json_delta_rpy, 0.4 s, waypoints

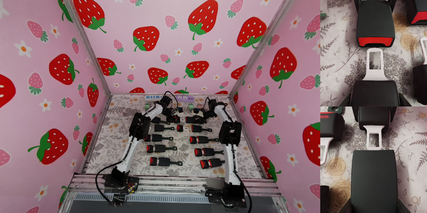R 497 -140 18, -7 75 -66, 100 9 0, 47. L 484 1 22, 4 -69 -73, -100 -9 2, 53. Camera -108 49 903, 62 9 -78, 13 -99 -1

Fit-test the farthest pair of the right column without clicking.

{"right": {"position": {"x": 0.0, "y": 0.1, "z": 0.2}, "rotation": {"roll": -0.1, "pitch": 0.0, "yaw": 0.0}, "grip": 0.37}, "left": {"position": {"x": 2.1, "y": 0.5, "z": 0.5}, "rotation": {"roll": -0.1, "pitch": -0.4, "yaw": 0.2}, "grip": 0.42}}
